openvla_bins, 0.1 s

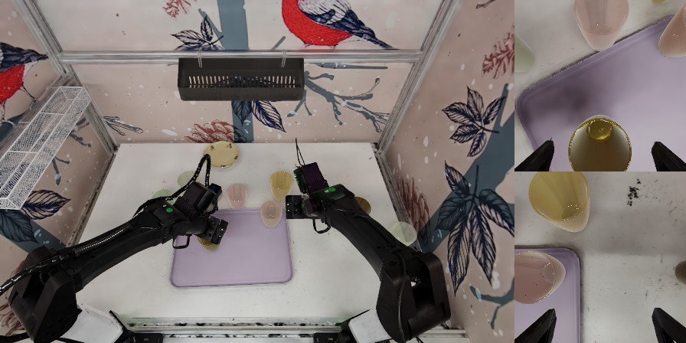R 149 113 864, -1 19 98, 100 -2 1, 85. L -141 161 851, 21 22 95, 90 34 -28, 87. Camera 881, 0 -64 -77

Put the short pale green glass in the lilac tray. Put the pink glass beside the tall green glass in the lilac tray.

135 129 127 129 131 131 245 129 126 130 128 128 129 244
